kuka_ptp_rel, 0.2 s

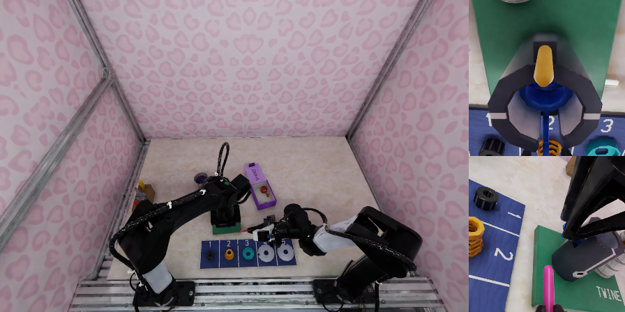R joints 42 92 19 48 -35 -49, 190 2 82, 15 92 -36, 86 6 51, 6. L joints -44 97 70 -64 1 -49, 209 95 93, -3 -1 -100, 8 -100 0, 21. Camera -115 61 884, 64 0 -77, -1 -100 -1

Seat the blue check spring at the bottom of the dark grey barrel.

R: GRIP(0.2)
L: PTP_REL {A1 0.01, A2 -0.17, A3 0.50, A4 -0.60, A5 0.01, A6 -0.37}
L: GRIP(21.7)
